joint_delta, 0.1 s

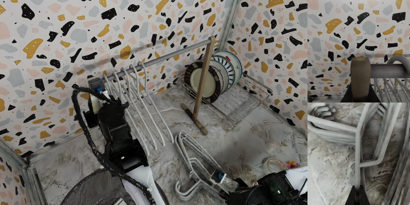R joints 70 94 55 -33 21 47, 173 -10 61, 46 15 -87, 33 -95 1, 6. L joints -7 105 99 4 -2 0, 568 250 416, 100 -7 -1, -7 -100 -1, 17. Camera 134 338 870, 52 -37 -77, -56 -83 1

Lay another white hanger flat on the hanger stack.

R500500500500500502494 L500500500500500500483
